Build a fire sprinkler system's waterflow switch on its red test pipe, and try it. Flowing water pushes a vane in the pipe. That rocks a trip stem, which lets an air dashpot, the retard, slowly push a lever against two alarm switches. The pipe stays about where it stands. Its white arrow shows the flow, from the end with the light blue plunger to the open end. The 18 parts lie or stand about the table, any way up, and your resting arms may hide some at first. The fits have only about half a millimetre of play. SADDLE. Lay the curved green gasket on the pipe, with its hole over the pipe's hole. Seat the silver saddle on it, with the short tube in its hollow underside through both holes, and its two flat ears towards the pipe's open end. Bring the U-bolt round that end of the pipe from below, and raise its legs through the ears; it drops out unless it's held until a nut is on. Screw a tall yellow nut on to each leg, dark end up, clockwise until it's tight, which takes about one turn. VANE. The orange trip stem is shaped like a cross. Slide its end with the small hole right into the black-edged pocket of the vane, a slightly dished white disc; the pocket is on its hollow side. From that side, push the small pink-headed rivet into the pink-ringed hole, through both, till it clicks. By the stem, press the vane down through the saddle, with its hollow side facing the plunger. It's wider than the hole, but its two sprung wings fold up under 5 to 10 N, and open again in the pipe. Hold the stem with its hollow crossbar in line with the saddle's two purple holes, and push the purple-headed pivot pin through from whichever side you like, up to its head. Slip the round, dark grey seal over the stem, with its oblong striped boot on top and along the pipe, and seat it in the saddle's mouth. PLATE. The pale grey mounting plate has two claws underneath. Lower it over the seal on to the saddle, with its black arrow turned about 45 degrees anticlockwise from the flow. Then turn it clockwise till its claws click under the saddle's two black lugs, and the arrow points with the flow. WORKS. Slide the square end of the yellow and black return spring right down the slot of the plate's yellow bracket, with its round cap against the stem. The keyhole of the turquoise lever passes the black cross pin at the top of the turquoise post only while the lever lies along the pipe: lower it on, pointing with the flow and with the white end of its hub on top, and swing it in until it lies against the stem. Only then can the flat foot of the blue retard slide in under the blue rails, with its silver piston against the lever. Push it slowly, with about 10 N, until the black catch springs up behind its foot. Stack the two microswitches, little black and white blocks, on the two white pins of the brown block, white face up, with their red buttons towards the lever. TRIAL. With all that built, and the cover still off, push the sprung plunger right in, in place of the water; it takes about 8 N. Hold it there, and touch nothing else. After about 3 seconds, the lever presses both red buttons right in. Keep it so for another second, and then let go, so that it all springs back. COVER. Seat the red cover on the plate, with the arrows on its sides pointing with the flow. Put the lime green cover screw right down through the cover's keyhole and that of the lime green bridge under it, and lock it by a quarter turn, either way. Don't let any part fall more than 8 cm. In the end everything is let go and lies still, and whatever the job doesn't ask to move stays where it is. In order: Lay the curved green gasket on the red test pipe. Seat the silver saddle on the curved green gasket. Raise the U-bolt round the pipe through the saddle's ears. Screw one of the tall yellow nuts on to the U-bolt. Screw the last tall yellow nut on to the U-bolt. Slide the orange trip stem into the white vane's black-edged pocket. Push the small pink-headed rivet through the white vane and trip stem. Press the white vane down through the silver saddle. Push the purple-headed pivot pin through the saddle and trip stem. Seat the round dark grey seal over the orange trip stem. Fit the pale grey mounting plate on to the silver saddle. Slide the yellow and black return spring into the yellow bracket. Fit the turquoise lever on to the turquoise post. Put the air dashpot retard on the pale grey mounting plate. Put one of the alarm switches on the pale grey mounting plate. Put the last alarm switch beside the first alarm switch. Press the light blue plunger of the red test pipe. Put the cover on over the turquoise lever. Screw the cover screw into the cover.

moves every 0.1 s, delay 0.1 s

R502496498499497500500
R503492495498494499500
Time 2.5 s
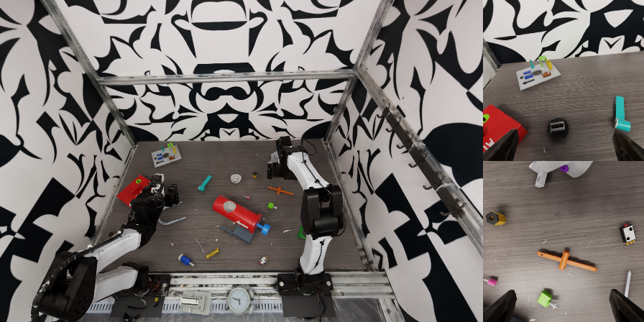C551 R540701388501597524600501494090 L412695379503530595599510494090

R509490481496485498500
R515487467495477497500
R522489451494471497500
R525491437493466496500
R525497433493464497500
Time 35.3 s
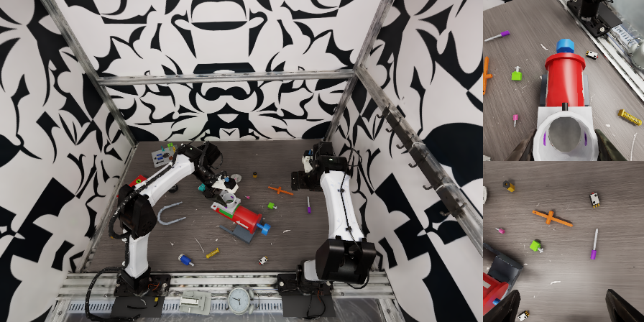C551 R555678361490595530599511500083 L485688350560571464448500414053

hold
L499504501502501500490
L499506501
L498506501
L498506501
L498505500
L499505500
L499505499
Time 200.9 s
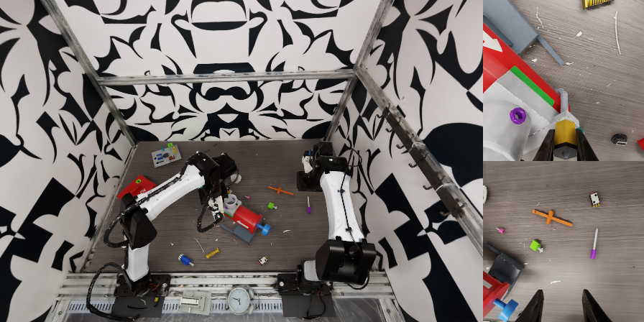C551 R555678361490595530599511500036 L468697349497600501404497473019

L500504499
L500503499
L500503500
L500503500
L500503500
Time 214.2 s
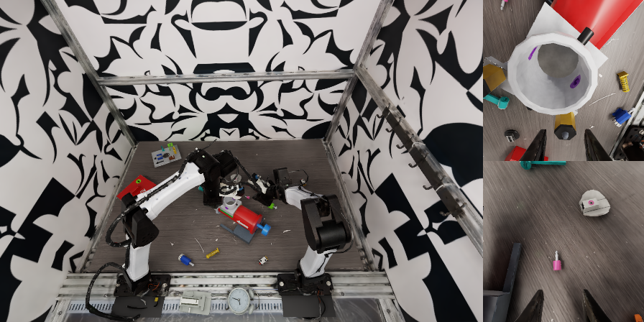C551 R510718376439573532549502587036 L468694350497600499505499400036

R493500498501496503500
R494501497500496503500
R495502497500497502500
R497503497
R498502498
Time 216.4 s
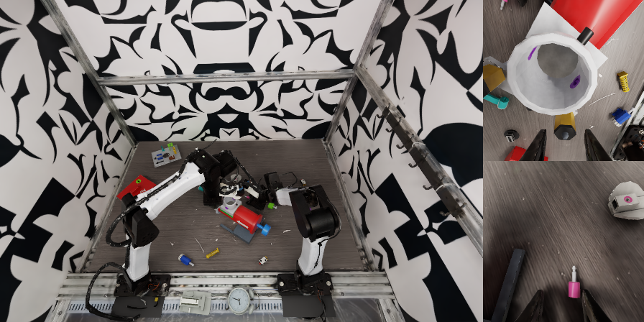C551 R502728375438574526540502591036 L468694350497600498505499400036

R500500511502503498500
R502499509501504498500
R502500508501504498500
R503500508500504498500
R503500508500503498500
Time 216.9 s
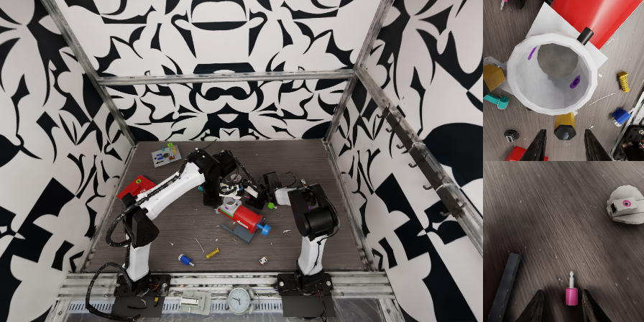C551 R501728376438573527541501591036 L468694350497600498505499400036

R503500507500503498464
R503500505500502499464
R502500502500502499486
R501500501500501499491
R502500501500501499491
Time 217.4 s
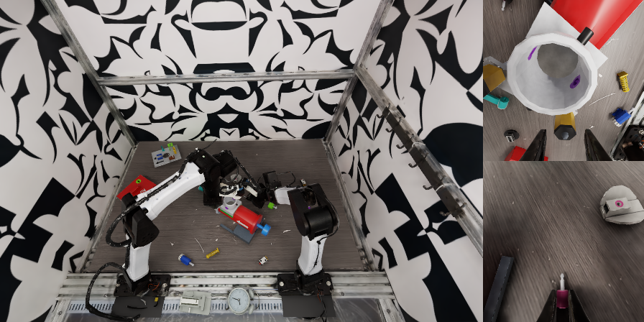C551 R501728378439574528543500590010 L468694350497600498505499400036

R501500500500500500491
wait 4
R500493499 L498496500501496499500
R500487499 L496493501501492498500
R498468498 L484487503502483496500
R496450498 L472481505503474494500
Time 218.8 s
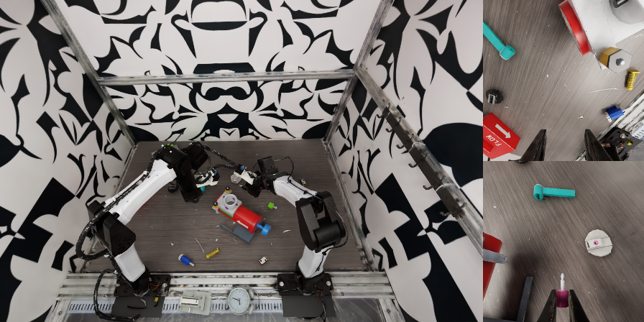C551 R494704381441575530545499589010 L445687354503600503549502413036

R457478517479536486491 L443490512508462487500
R453499510480544485491 L443490513509462488500
R453508503483550484491 L443490514510463488500
R453511493492553488491 L443490514511462488500
R453508488501554491491 L442491514511462488500
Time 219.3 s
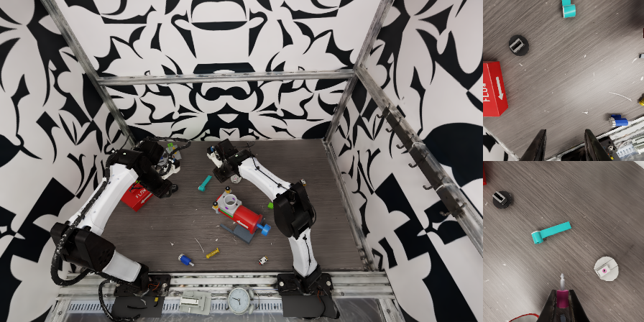C551 R467692387464586535575504566010 L417684358508599513586500449036

R458511479509551496491 L451492513511464488500
R459512477515549500491 L459493512512466489500
R466518474519543505491 L478493510511475491500
R467520475522539509491 L490493508510481493500
R475527485519529508491 L499492507509489495500
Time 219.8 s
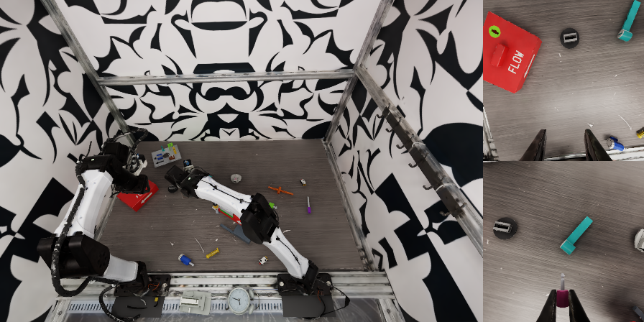C551 R443700372490583555597497523010 L397684361508597524599494491036

R477532496516522508491 L501494505507493496500
R482541506511515506491 L501494504506496497500
R485544512509511506491 L501494503506497497500
R489533512508507505491 L501494502506498497500
R492523510507505505491 L501495502506498498500
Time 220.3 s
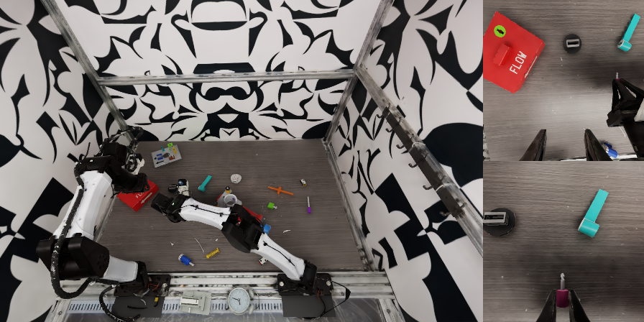C551 R434718366498576565600499504010 L397683362509596527600492497036

R497510508506504503491 L501494502505499498500
R499504508505503502491 L501496503503500499500
R501502506504502501491 L501499502
R502503506504502500491
R503503504503502499491
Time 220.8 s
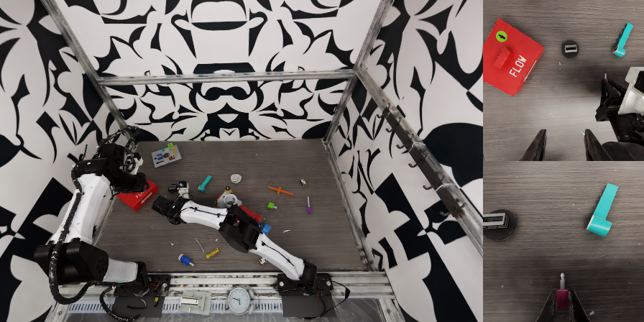C551 R432722368496574567600503502010 L397682363510594532599490498036

R503502504503502499491
R503502503503502499491
R503503502
R502503501
R501503501
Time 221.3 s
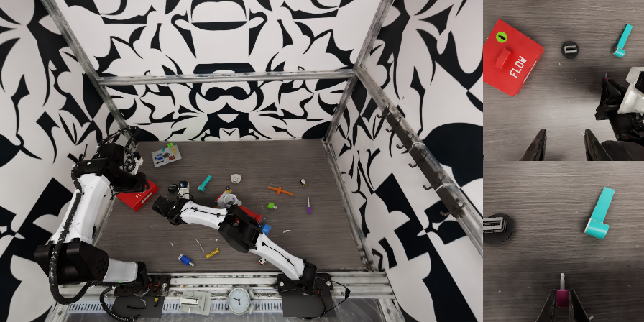C551 R432722368498572569600503501010 L397682363510594532599490498036

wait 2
R499498500
R499498500
R499498500
R499497500
R499498500
R499498500
R499498500
R500501501499500500491
R500505502
R500509502498500499491
R499513501497500499491
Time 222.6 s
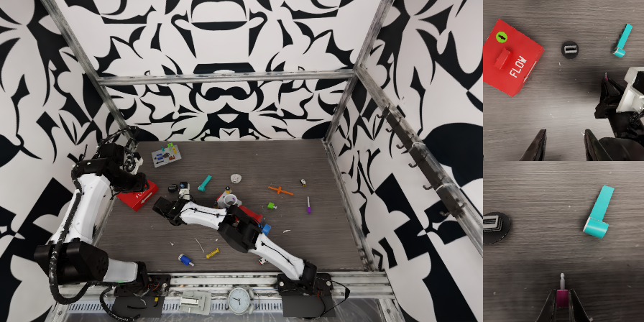C551 R433723369499572569600502500010 L397682363510594532599490498036

R499514500497499499491
R500512500497499499491
R500509500
R500509500
R500509499
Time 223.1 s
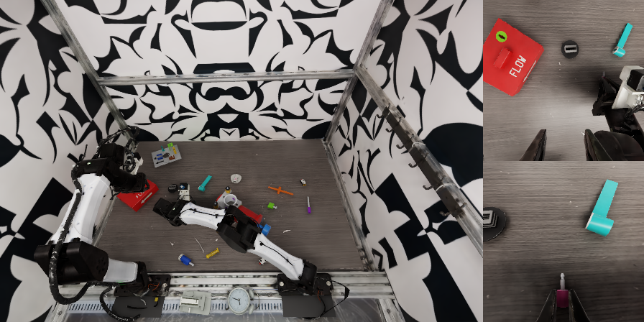C551 R432726369499573569600501500010 L397682363510594532599490498036

R499508499
R500508499497499500516
R500508499497499500516
R500507499497499500513
R500507499
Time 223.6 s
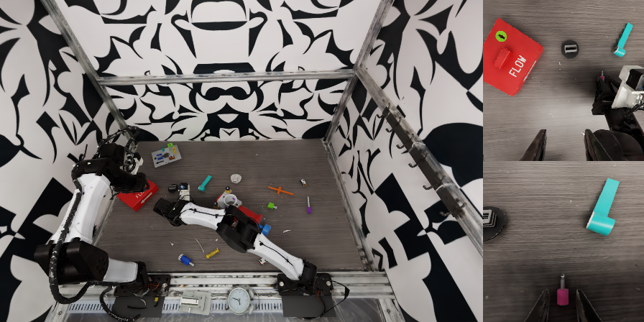C551 R432727369499573568600501500024 L397682363510594532599490498036

R500505499
R500503499
R499498496
R499493494
R500485490
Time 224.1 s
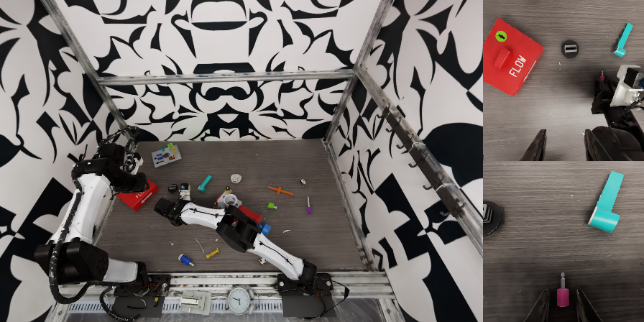C551 R432728369499574567600501500025 L397682363510594532599490498036

R501476487
R502473487
R501470486
R500470488
R500470492
R499471494
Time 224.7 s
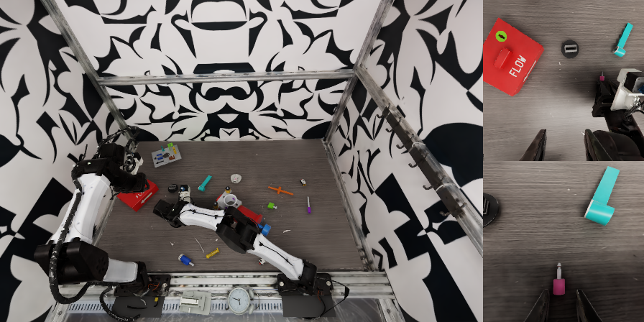C551 R433728366501575566600499500025 L397682363510594532599490498036

R498471495502500503500
R498471496502500503500
R498470496502500503500
R496472497502500504500
R496477499502500504500
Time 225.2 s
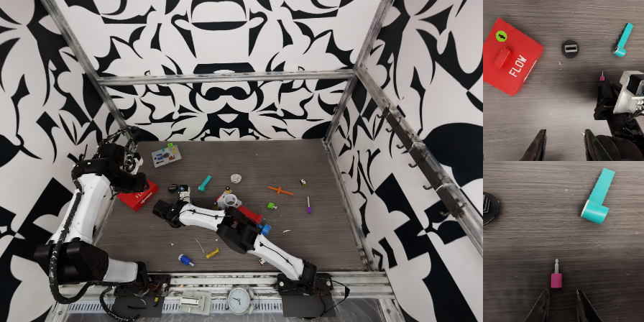C551 R434725365501576565600498500025 L397682363510594532599490498036

R497487501502500503500
R499497502
R500504502
R501505502
R501505502
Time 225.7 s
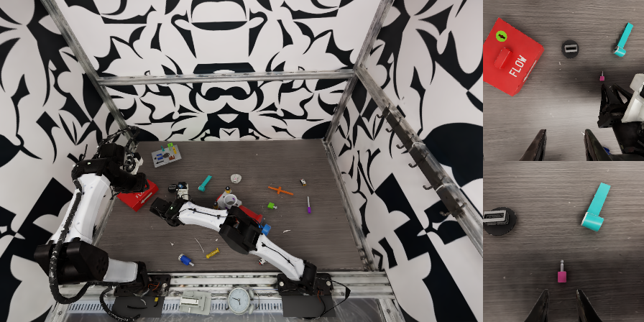C551 R433719365498575566600502501025 L397682363510594532599490498036

R501505502
R501505501
R502505501
R503506501
R503506500
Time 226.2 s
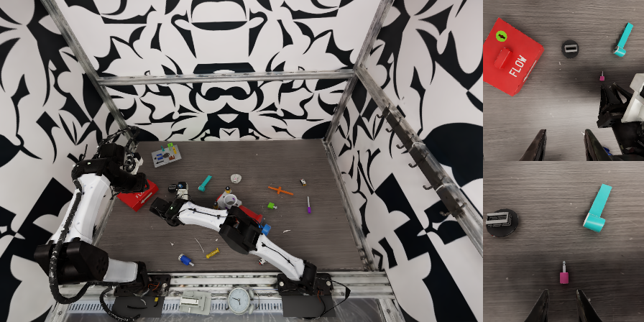C551 R432719365498574567600503501025 L397682363510594532599490498036

R502505500
R501503500
R501502501
hold
R500502500
R500502499
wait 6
R503496504
R505490507
R516484513499500498500
R527478518499499497500
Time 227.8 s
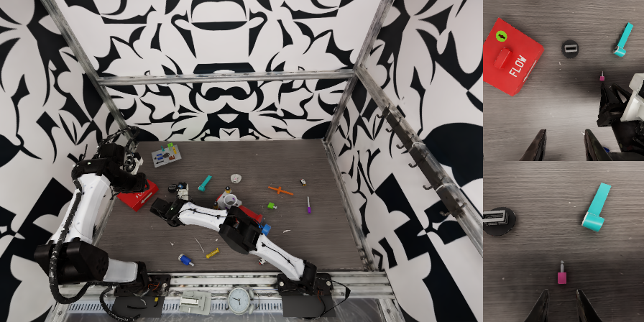C551 R433720365499574567600501501025 L397682363510594532599490498036

R540476531495496491500
R543468541493492488500
R545467546489487485500
R549470544485483482500
R553474537481479481505
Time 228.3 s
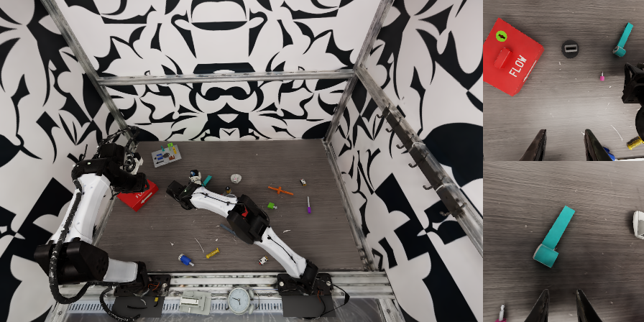C551 R451718381511578561598483504025 L397682363510594532599490498036

R555477531479477481505
R559484523476474482500
R561487517474473484500
R563489509473471487500
R563486505473470490500
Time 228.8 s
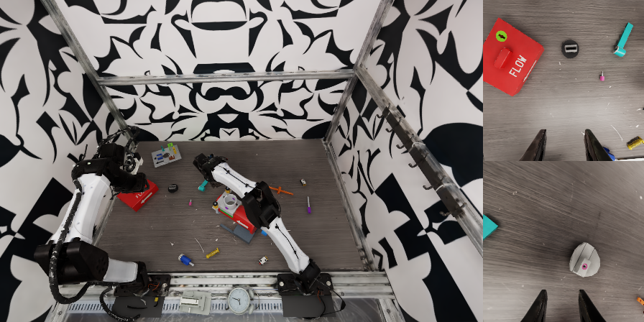C551 R477715397522588543588463530029 L397682363510594532599490498036

R563483497473468494500
R564482490473467497500
R564484481474466501505
R561485477475466505505
R558487470478465509500
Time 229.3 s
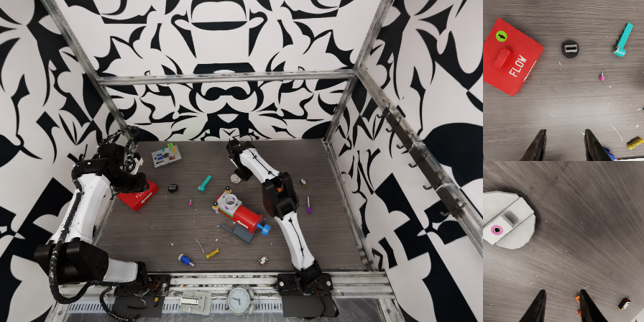C551 R508714400523596518569471566032 L397682363510594532599490498036

R554487468480465513500
R549489465484467516500
R542489468489469518500
R536494478494476515500
R532496489498482513500
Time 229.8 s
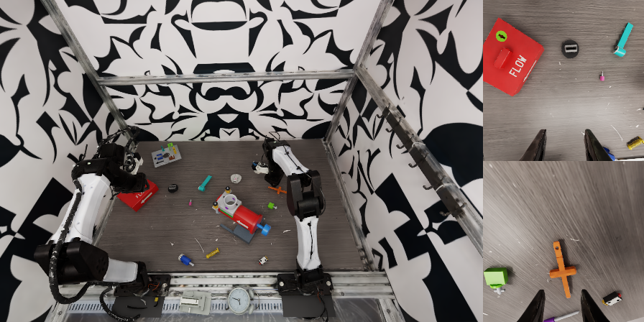C551 R537715389512599499547495588033 L397682363510594531599490498036

R520498497501488510500
R511500496501492509500
R500495496502494508500
R493490498502495507500
R489486499503496507500
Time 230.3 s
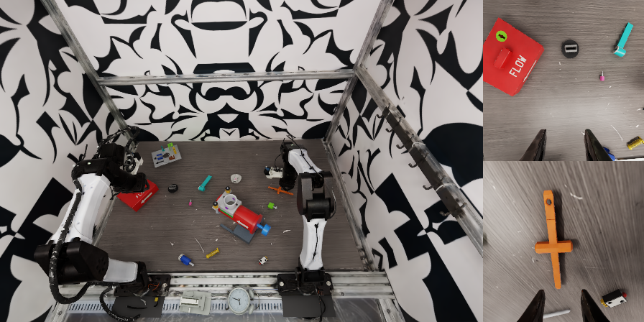C551 R549719387509600496538500592033 L397682363510594531599490498036

R489486498502497507500
R489486498502498507500
R489486497502499507500
R490488497501499506500
R493493496500499504500
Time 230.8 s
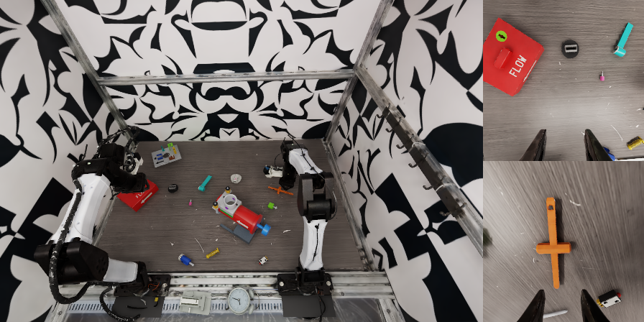C551 R547717388505600500536498593033 L397682363510594531599490498036

R496499495
R498502496
R499503497
R500503498
R501502499
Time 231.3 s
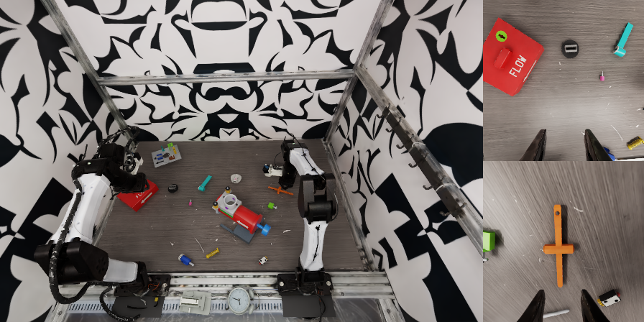C551 R546715387502600500536500593033 L397682363510594531599490498036

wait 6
R499508500
R498515500
R497522499
R498523502
R499520504
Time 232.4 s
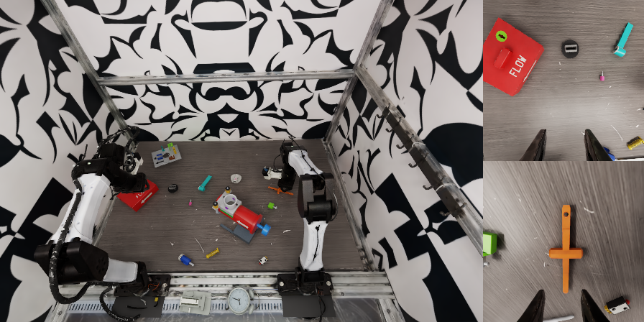C551 R545719385502600497535502594033 L397682363510594531599490498036

R500518506
R500518506
R500518505
R500517504
R500518503
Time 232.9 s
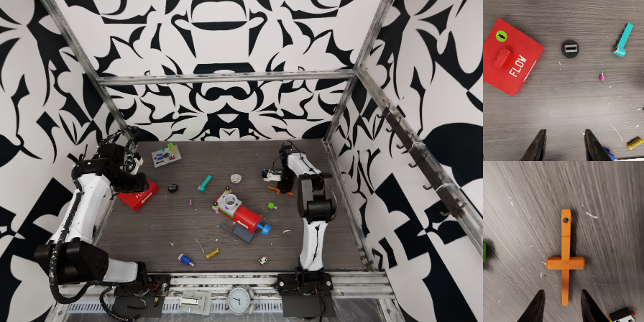C551 R545722386502600499535500594033 L397682363510594531599490498036

R501518503
R501519503
R501517502
R501514502
R501511502
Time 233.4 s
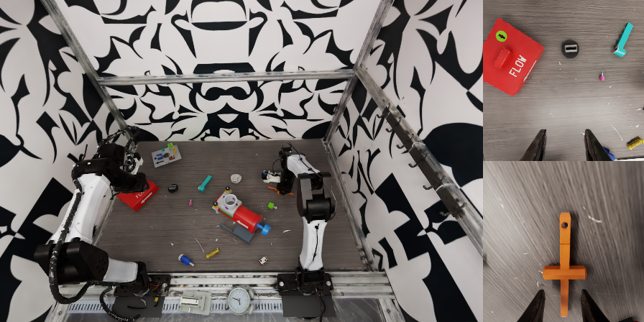C551 R545725386502600500535500594033 L397682363510594531599490498036

R501510502
R501510501
R501510501
R501509500498501499467
R501505500498501499467
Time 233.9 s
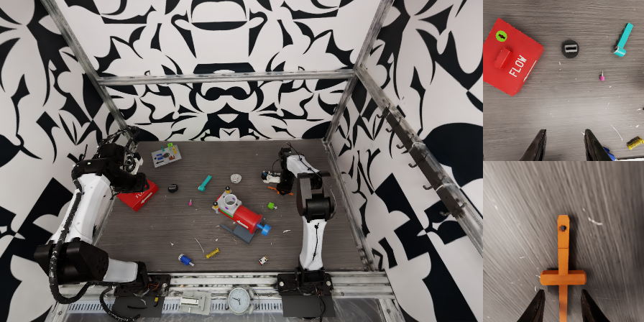C551 R545727386502600499535500594024 L397682363510594531599490498036

R501501501499501499487
R501500501500501499494
R501500501500500499494
R501500501500500499494
hold
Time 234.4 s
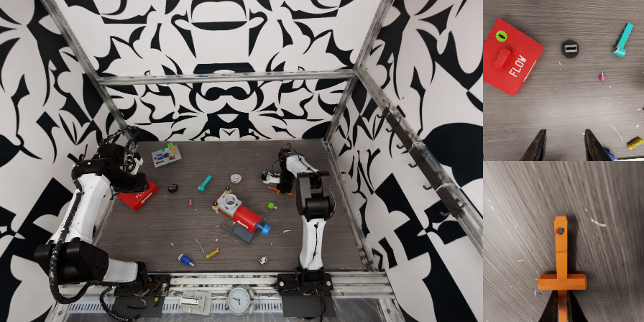C551 R545728386502600499535501594007 L397682363510594531599490498036

hold
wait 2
R500494500 L499495504
R500489500 L498490508501501501500
R499481500501505504494 L506486524502503502505
R497474499502510509494 L515484538503504503505
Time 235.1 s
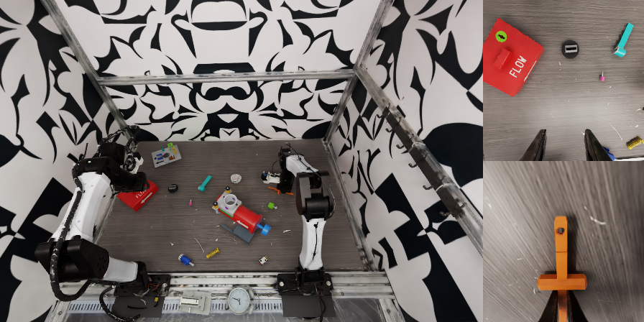C551 R545727386504600498535501594007 L397681364510595531600490498037

R487460498503518517494 L529491547503505504512
R478446497504525525494 L540501549503505504510
R468429498505530531494 L546508547503503503513
R460419499505532535494 L547510548505501503508
R453417497502532538494 L549511547507499502511
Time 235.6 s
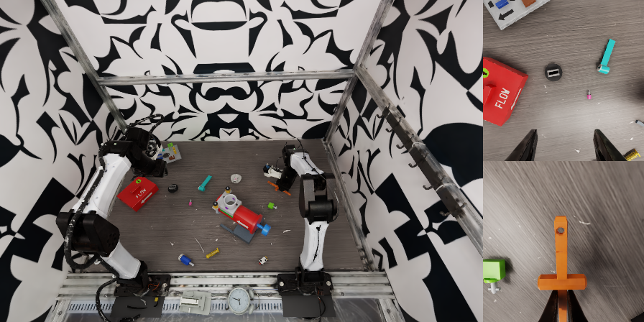C551 R541718385485599499556509582007 L412682381510595530599494487055

R450419494498531540494 L551512545508499502507
R448420492493530541494 L553514542508499501510
R448418492491528542494 L554515541509499501507
R447415492488525543494 L555517538509499500510
R447413491486523544494 L557519536509499500507
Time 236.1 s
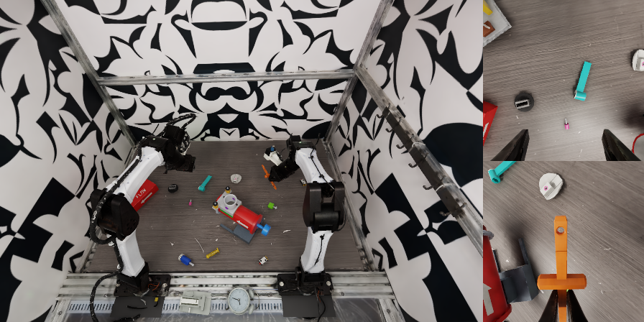C551 R526697384448585507574540554007 L434692395508594533598498481071

R447412491483519545494 L558520533509499500508
R446412489481516545494 L560521530509499499505
R450414489480511544494 L560522526509499499500
R455417489480508543494 L560523523509499499500
R468428491484504537494 L560525519509499498500
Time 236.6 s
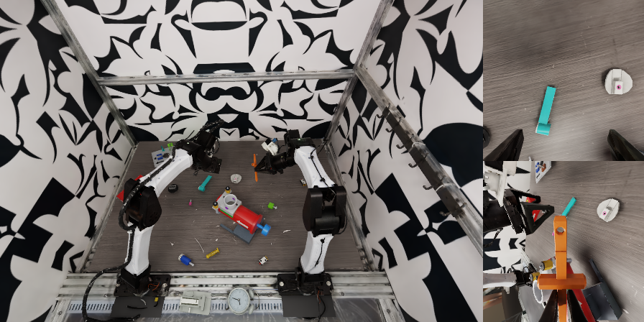C551 R508678382417556505556581518007 L459704403509592537597500477081

R478438492488501532494 L560527516509499498500
R498453489496502518494 L555528510508499498500
R514464487503504505494 L551527507508499497500
R536476481511507490494 L536519504508499497500
R553484476515510480494 L525511504508498497500
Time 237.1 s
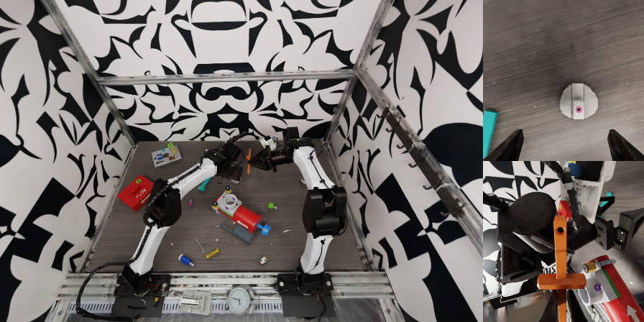C551 R504667382408538504538592499007 L481718403511591541596501473081

R564496472517511471494 L512503506507497498500
R567507468516510465494 L505500507505497499500
R566516467514508461494 L501498507504497499500
R567521468512506458494 L500499506503498499500
R568522469510505456494 L500499505502498499500
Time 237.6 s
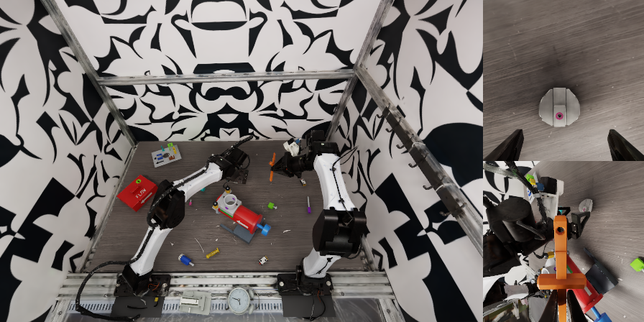C551 R528669373429567523569573501007 L486720403513588545596500472081

R569522470508504454494 L499499505
R562519473506502455494 L499499504
R556515477504501457494 L499499504
R541507484503500466494 L499499503
R528502490503500474494 L499500501
